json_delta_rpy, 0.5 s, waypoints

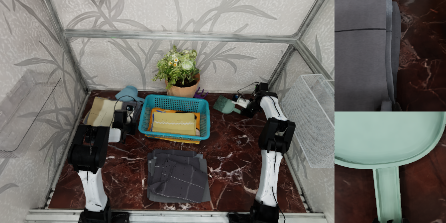R 578 -398 17, 36 11 -92, 79 -57 24, 22. L 473 253 19, 71 -14 -69, -20 -98 -1, 9. Camera -126 67 891, 62 -1 -78, 1 -100 2

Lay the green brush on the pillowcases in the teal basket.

{"right": {"position": {"x": -5.3, "y": 6.0, "z": 38.8}, "rotation": {"roll": -3.2, "pitch": -2.7, "yaw": -0.3}, "grip": 0.00}, "left": {"position": {"x": -14.4, "y": 12.1, "z": 61.2}, "rotation": {"roll": -12.9, "pitch": 7.7, "yaw": -1.1}, "grip": 0.00}}
